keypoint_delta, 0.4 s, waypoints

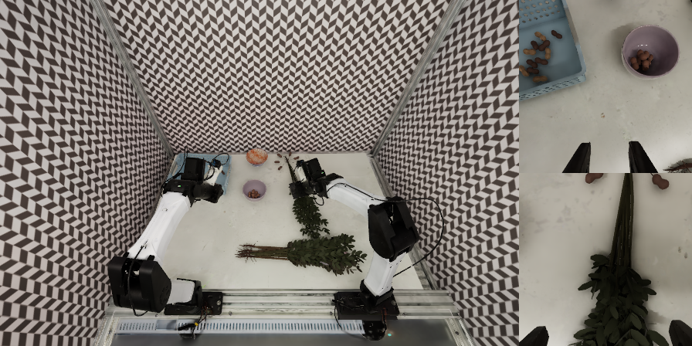R 172 788 548, -18 83 53, 95 -1 33, 94. L -181 685 465, 22 82 53, 93 -1 -37, 31. Camera 888, -2 78 63, 100 2 0

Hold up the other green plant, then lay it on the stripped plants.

R498501522501490525516489509 L500500500504500498496500502
